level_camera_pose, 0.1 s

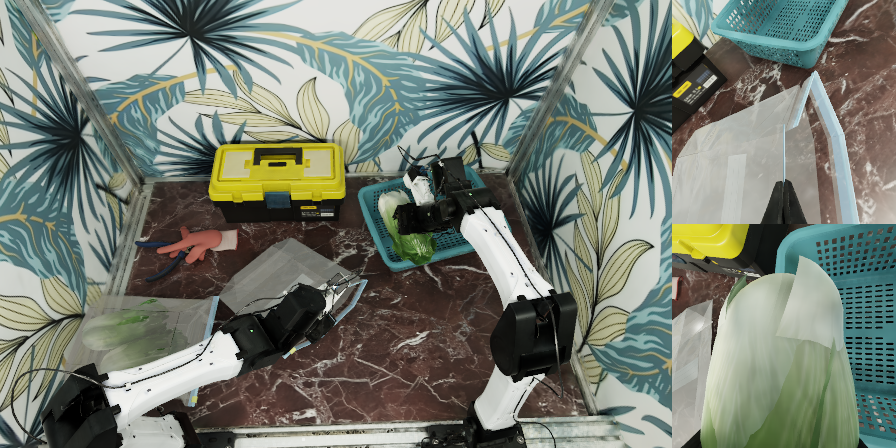R 161 790 535, -43 82 37, 90 34 29, 61. L -20 817 356, 41 63 66, 68 27 -68, 1. Camera 996, 0 83 56, 100 -1 0
R540697384457582537590534529061 L495704339541563566568527432001

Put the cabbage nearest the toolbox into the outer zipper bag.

R536692374450579534584537539055 L495704339541563566568527432000
